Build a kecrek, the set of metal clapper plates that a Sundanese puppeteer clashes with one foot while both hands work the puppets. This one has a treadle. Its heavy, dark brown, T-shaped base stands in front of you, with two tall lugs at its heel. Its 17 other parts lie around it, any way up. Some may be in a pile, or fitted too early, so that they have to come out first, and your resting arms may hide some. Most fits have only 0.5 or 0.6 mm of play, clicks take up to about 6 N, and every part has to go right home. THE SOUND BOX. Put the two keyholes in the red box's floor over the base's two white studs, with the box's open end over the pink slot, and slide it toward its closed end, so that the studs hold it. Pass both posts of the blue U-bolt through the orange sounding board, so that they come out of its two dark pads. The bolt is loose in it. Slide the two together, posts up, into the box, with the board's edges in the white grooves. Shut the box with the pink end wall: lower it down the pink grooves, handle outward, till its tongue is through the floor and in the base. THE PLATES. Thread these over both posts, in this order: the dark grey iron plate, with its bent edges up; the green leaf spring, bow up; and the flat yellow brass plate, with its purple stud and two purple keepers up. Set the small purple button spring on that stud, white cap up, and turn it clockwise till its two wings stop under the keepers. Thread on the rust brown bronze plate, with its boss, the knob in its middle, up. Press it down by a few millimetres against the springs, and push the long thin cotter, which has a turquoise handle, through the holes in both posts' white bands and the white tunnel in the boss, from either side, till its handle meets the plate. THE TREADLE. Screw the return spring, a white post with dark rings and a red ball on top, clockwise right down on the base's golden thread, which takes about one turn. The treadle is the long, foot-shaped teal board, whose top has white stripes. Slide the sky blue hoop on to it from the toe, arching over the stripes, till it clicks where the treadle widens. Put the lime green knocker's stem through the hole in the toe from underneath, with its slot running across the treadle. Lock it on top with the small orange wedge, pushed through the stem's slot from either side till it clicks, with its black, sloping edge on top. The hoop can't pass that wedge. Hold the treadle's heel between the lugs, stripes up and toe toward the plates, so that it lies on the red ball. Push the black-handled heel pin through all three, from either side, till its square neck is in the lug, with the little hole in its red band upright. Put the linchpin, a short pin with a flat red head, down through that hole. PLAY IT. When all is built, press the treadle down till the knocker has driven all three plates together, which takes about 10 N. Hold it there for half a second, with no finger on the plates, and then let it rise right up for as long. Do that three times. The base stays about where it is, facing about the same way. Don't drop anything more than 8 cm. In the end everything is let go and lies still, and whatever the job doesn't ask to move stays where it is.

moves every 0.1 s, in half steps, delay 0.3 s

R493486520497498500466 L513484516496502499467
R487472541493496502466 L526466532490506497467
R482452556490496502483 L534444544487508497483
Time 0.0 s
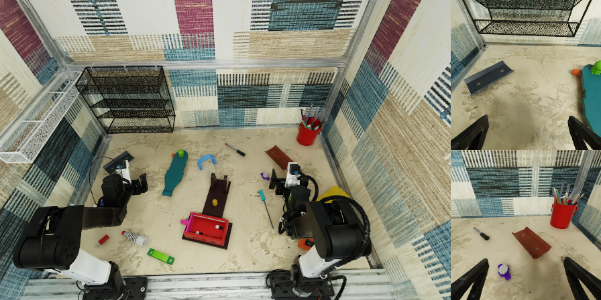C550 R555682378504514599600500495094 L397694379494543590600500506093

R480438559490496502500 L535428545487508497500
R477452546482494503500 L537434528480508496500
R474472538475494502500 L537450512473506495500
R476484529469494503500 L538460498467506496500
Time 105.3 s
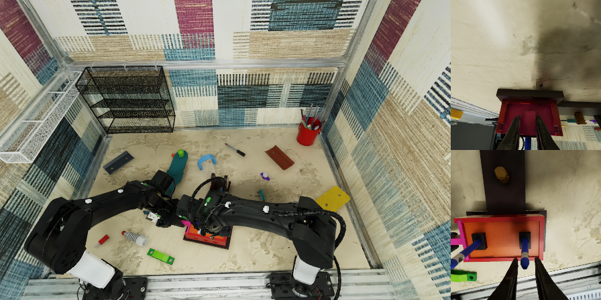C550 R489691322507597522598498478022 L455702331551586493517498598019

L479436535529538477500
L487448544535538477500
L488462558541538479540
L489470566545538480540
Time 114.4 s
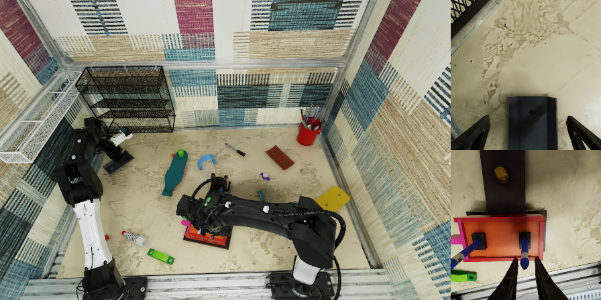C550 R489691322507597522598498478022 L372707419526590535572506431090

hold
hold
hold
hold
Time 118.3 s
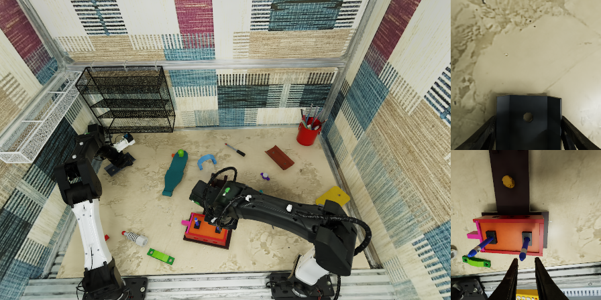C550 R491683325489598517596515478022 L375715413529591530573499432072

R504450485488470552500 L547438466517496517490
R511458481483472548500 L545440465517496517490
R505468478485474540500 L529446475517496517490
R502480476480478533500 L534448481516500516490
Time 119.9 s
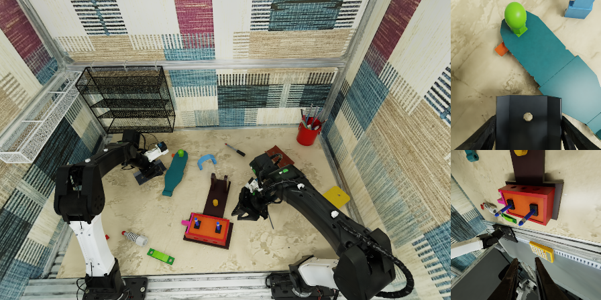C550 R503673323439577483578555470022 L419703394534589529559503419072

R496498499478500526500 L545454467505512509490
R497502503474502528500 L555450462505514509490
R497500500480502525500 L538454470505510509490
R496500502480502527500 L541456464505512509490
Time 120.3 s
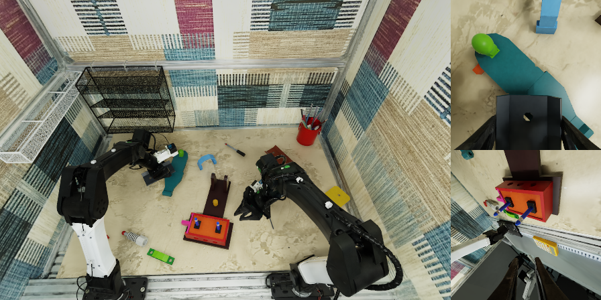C550 R505674324434571476574556461022 L430701391537590524551502414072

R496500507480504530500 L543456461505512509490
R500506516476508532500 L550452456506514508490
R497502510483506527500 L535454464508510509490
R498502512486506530500 L537456458506512508490
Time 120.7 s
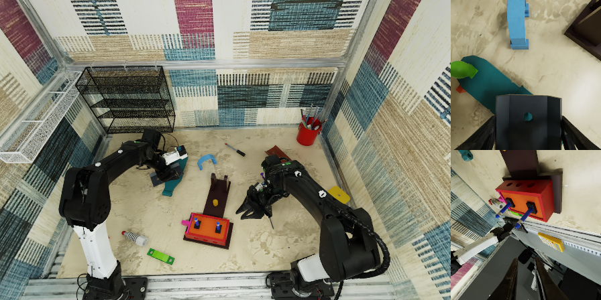C550 R506677326428563471568557453022 L440698386539590520543501410072

R500504518486510533500 L536460454505512509490
R505514525482512534500 L545458446505514509490
R502510517484510528500 L530460457506510508490
R500506518488512529500 L531460453506512508490
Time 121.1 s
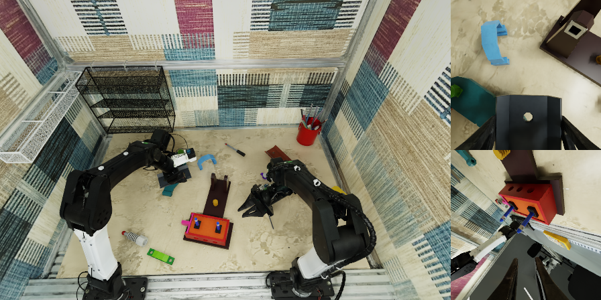C550 R507680329421553470560557444022 L450694380541590516535501406072

R503504521490514531500 L529460449506512508490
R510510529487520534500 L536458441506516508490
R506506524490516528500 L525462451506512508490
R498496512496510523500 L526462446506514508490
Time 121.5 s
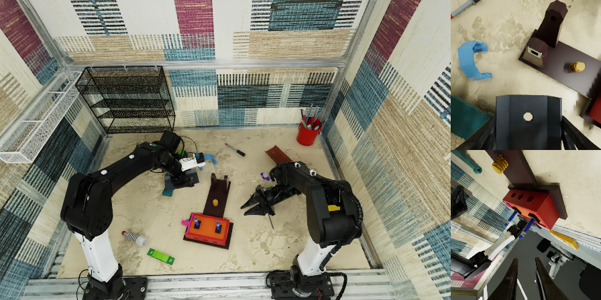C550 R510684333415543471551557436022 L459691373543590512526500403072

R492484506502506517500 L525462445506514508490
R490484502500504516500 L530458436508516506490
R492486501500504513500 L521460450509512505490
R492486501500504513500 L520458444509512505490
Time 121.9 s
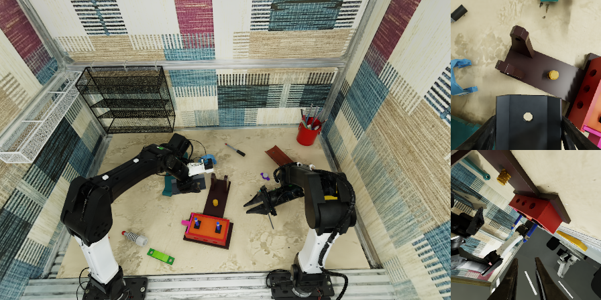C550 R512687336410535475542558430022 L467688365543590506517499401072

R494490501498502509500 L517462439508514506490
R496492502498502506500 L522462430505516507490
R497496500 L513466443508512506490
L510466441506512505490
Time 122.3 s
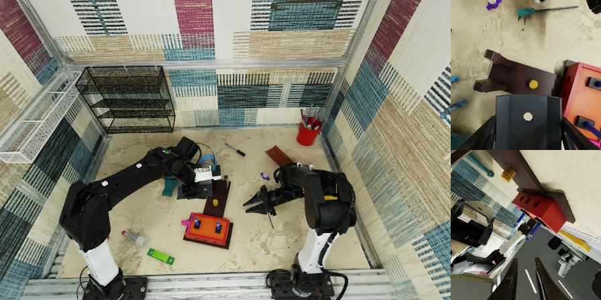C550 R511686337408533476539560430022 L474685358544590503508499400072

L510462438508514506490
L512460427506518505490
L506466440509514505490
L504468439507514504490
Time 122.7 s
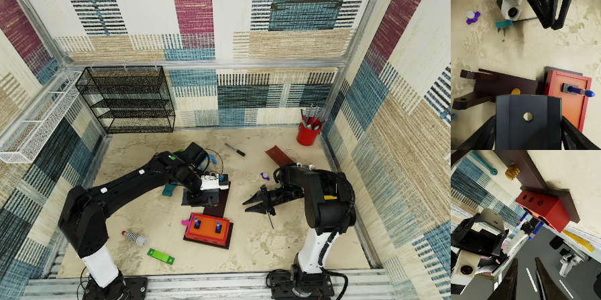C550 R511685337407530478537561430022 L481682347544590497497498400072

L502470439507514504490
L501476433507514504490
L500478438507514504490
L495494456507510504490
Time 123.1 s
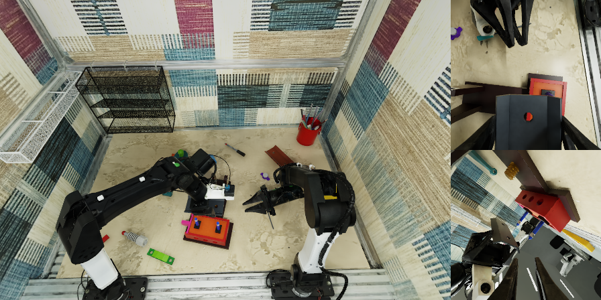C550 R511685337407530477537560429022 L486679337543590493488498401072

L488506477507504504490
L486514488509502502490
L488510495510500501490
L493502502513500497490
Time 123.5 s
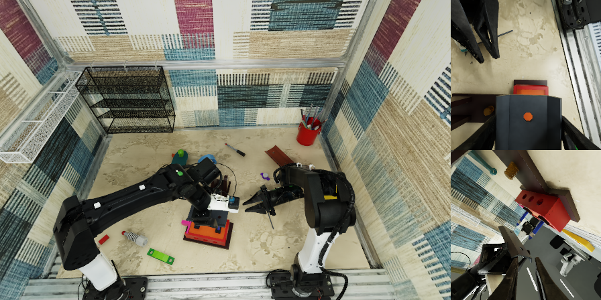C550 R511685337407530477537560429022 L489678327541590487479496402072

L496496502513500497490
L497496500513500497490
L496498499513500497490
L494498501513500497490
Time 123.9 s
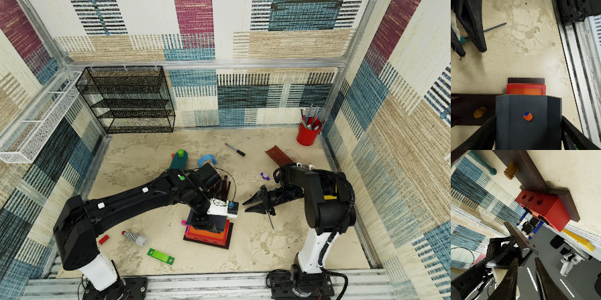C550 R511685337407530477537560429022 L488683325540591486478494403072

L493492502511500499490
L492490504511500499490
L492490504511500499490
L490490502510500501490
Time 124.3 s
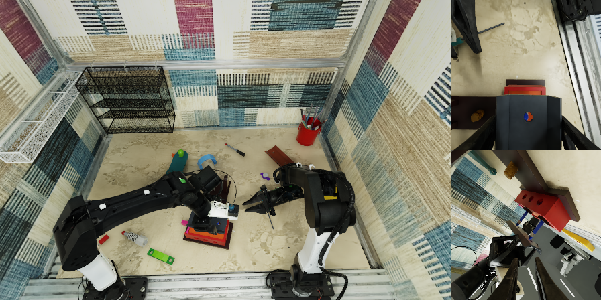C550 R511685337407530477537560429022 L488685324540590486478495403072

L490490502510500501490
L490490502510500501490
L491490505510500501490
L492490506510500501490
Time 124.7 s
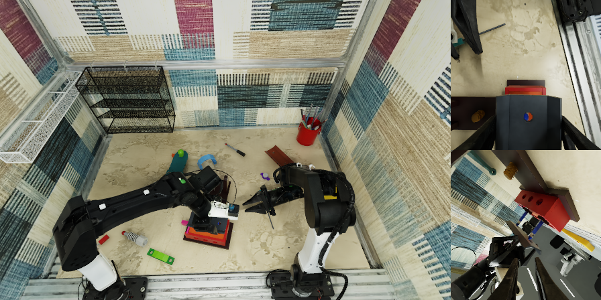C550 R511685337407530477537560429022 L489685325541590486478495403072

L495492506507500501490
L496498505
hold
hold
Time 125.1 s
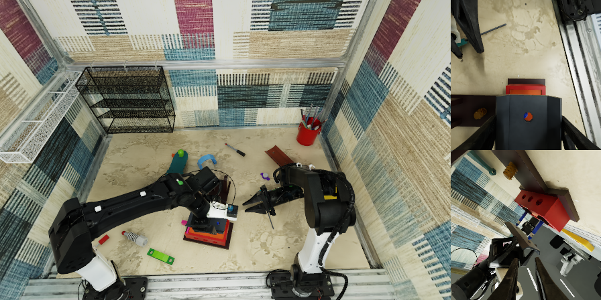C550 R511685337407530477537560429022 L488683324541590489478499403072

hold
hold
L499500504500500500490
L496498507500498500490
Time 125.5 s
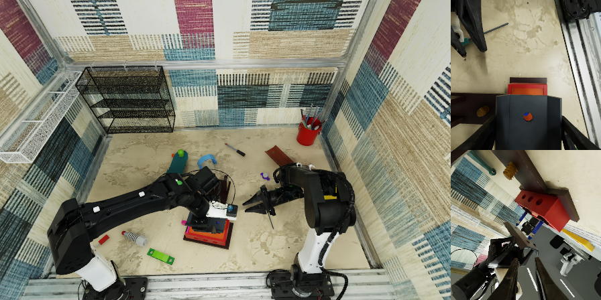C550 R511685337407530477537560429022 L487683325541591491478500402072

L496500507
L498500506
L500500503
L502500501
hold
L502500501
L497500503
L496500505
L496500505
L499500504
L499500502
L500500500
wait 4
L499500504
L498498506
L498500506
L496500507
L499500504
L503500503
L503500500
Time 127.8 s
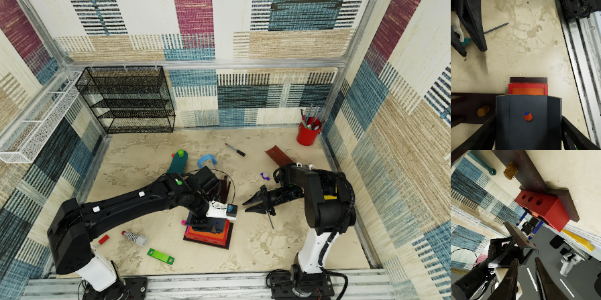C550 R511685337407530477537560429022 L487683325541591491478500402072

hold
L500500500
L497500503
hold
L499500504
L500500503
L503500500
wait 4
L502502501
L502502501500498503490
L502506501
L502510501
L500514503
L500518503
L500522503
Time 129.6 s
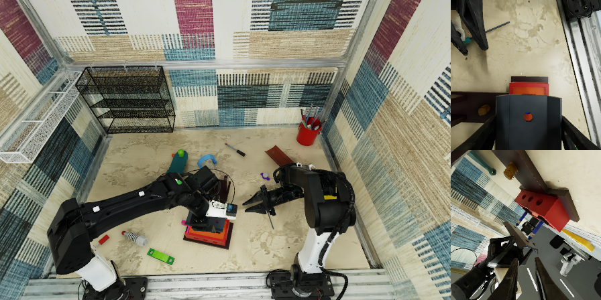C550 R511685337407530477537560429022 L487683326540591492478501402072

L499526502
L499526502
L499528502
L499524502
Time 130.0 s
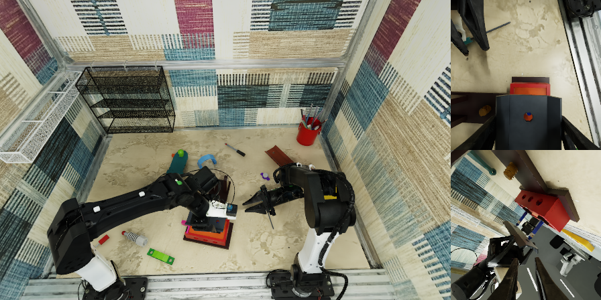C550 R511685337407530477537560429022 L487684326541591492478501402072

L499522502
L498518499
L498518499
L498518499
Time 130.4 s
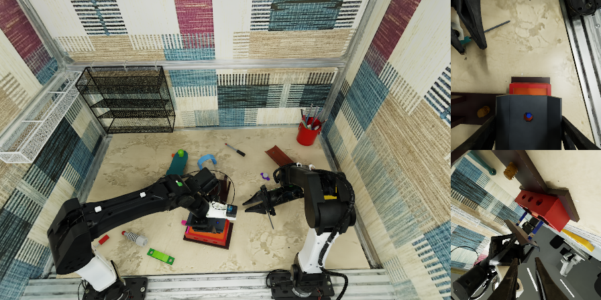C550 R511685337407530477537560429022 L487685326541591492478502402072

L497518500
L497516500
L498510499
hold
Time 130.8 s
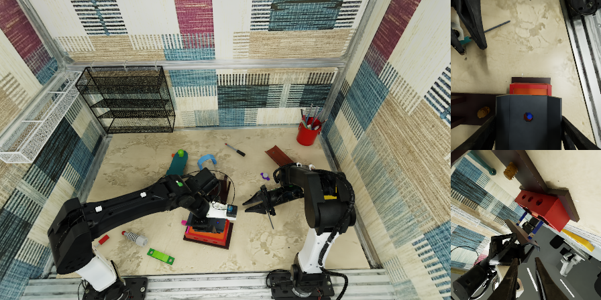C550 R511685337407530477537560429022 L487686326541591492478501402072

hold
hold
L497516500
L499532502
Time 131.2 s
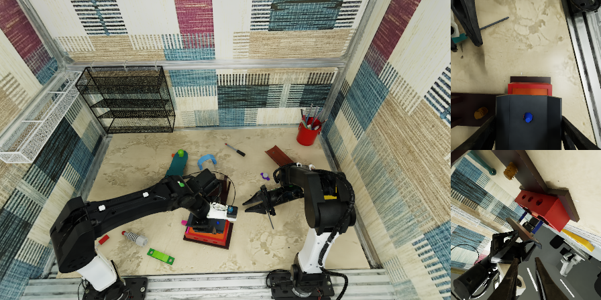C550 R511685337407530477537560429022 L487687326540591492479501402072

L500544500497502500490
L502540501
L504532501
L504522501
L504518501
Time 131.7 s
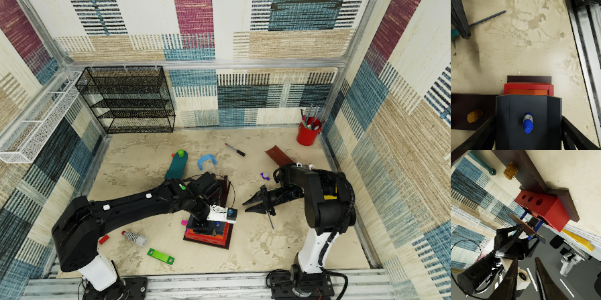C550 R511685337407530477537560429022 L487693326539592491479499402072

L504516501
L504516501
L504516501
L504510501
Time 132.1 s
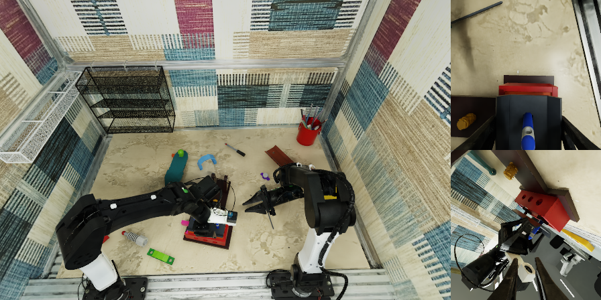C550 R511685337407530477537560429022 L487697326539592491479499402072

L503506500
L500504500498504499490
L500504500
L501504498
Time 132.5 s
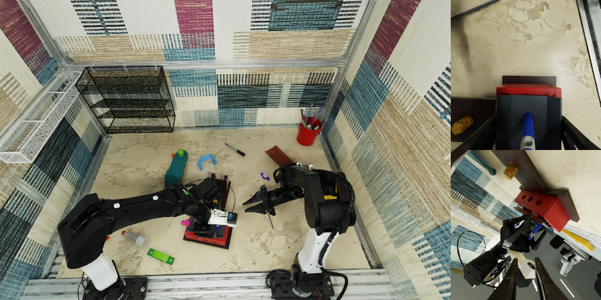C550 R511685337407530477537560429022 L487699326539592491479499402072

L500504500
L500504500
L500504497
L500504497
L500504497
L500504497
L500504497
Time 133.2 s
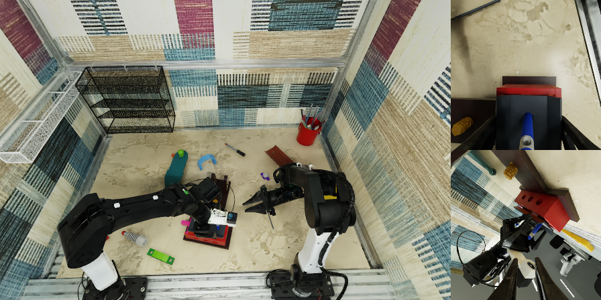C550 R511685337407530477537560429022 L487699326540591490478499402072

L500504497
L500504497
L500504497
L500504497
L500504497499500502514
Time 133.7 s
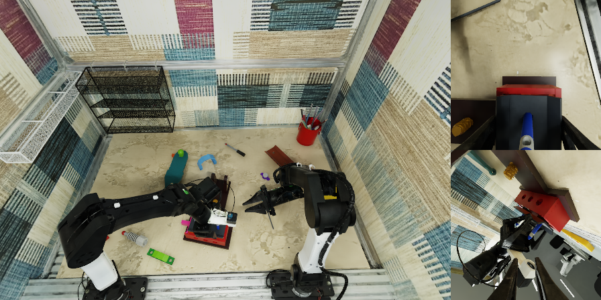C550 R511685337407530477537560429022 L487699326540591490478499403072

L498504499499500502508
L498504499499500502507
L500494500
L499494502
L499494502
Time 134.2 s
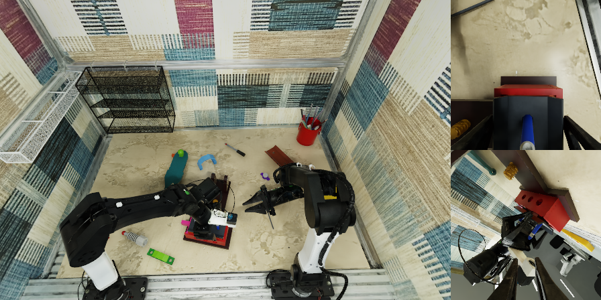C550 R511685337407530477537560429022 L487701326539591489477499403081

L499494502
L486466504
L474436507
L456406500508498499500
L446380496515496497500
L433384481524496499500
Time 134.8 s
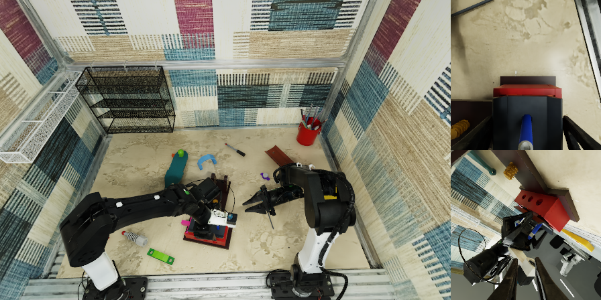C550 R511685337407530477537560429022 L487701326539591489477498403080

L423406470527496505500
L412450465523496514500
L403488463515496523500
L408508470508498525500
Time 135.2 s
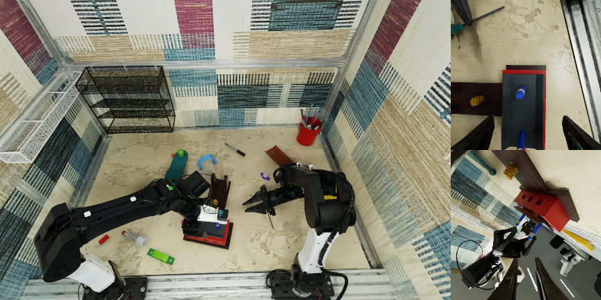C550 R511685337407530477537560429022 L479685324540592495479504402080

L414524472504500527465
L417532472499504526465
L422536472495506525483
L421536470494508526500
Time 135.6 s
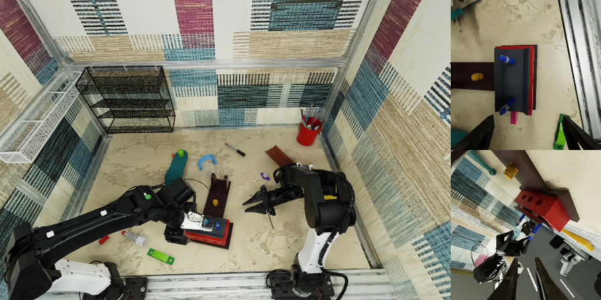C550 R511685337407530477537560429022 L466682318532595502479509403071

L419534469495510525500
L420530467495510525500
L419528466499512523500
L420526467502514523500
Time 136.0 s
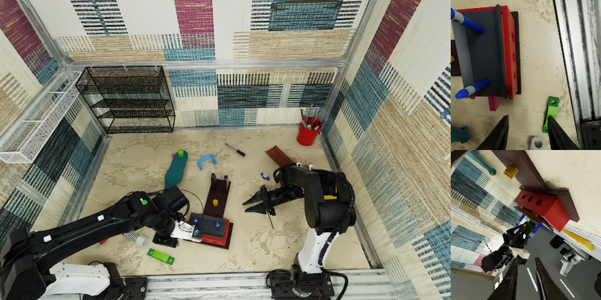C550 R511685337407530477537560429022 L455690313519598496475501403045

L423524470505514522500
L441514480504512517500
L461520491505508512500
L474524497505506507500
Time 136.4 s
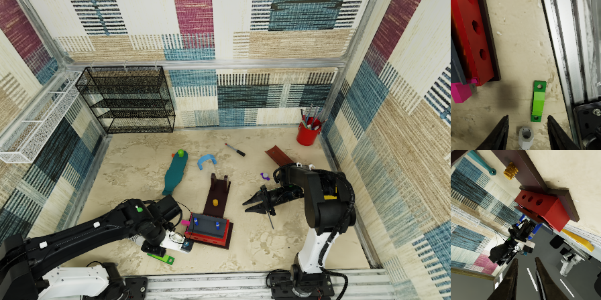C550 R511685337407530477537560429022 L443696308507600493469496405045

L480528499505504507500
L489522504506502502500
L495516506507502501500
L495516506
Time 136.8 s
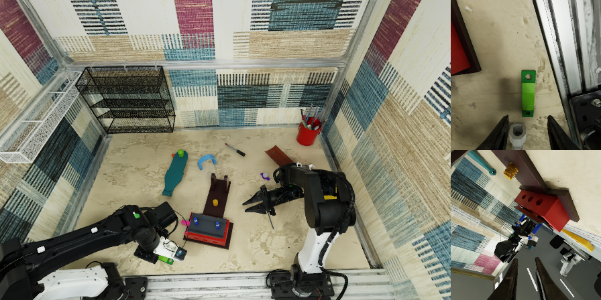C550 R511685337407530477537560429022 L437700305500600493466493406045

L496516505
L495516503
L495514503
L495510503
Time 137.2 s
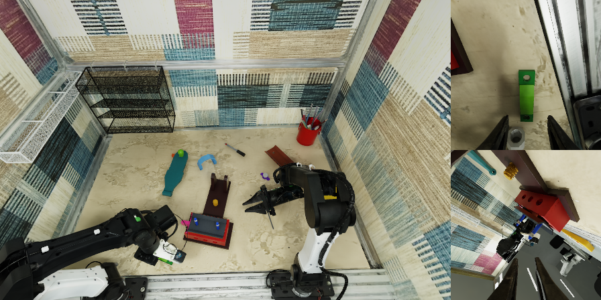C550 R511685337407530477537560429022 L436704305500600494465494407045

L496504505
L496500505
L496500505
L495500503
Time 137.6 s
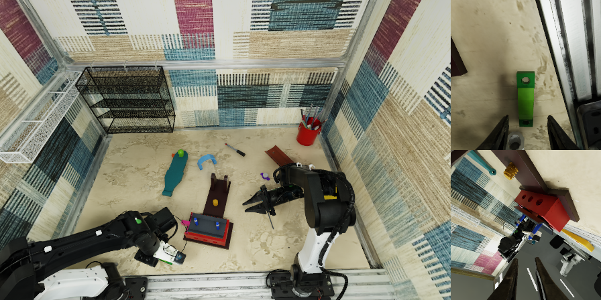C550 R511685337407530477537560429022 L436706304500600494465495407045

L493500502
L493498502
L496498502
hold
